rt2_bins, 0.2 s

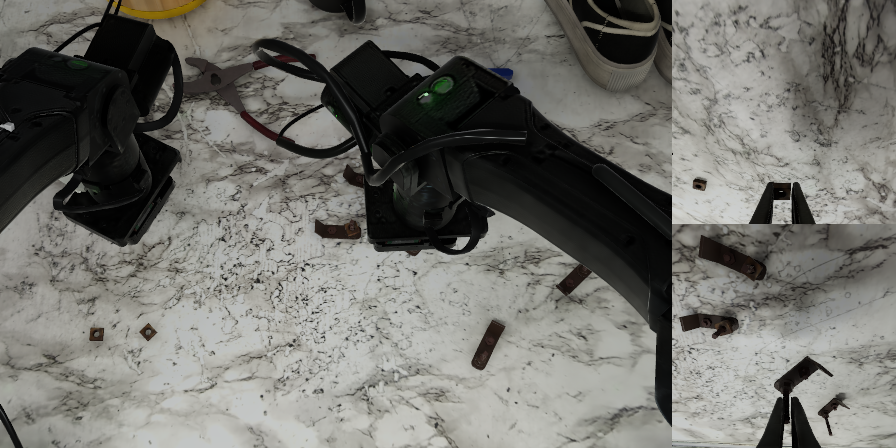R 275 -55 81, -1 0 -100, 6 -100 -1, 4. L 303 219 52, -2 1 -100, 89 -46 -2, 12. Camera -1 9 858, 35 2 -94, 1 -100 -1

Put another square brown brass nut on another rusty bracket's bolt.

0 124 140 128 127 128 210 255 128 128 128 128 128 133 255
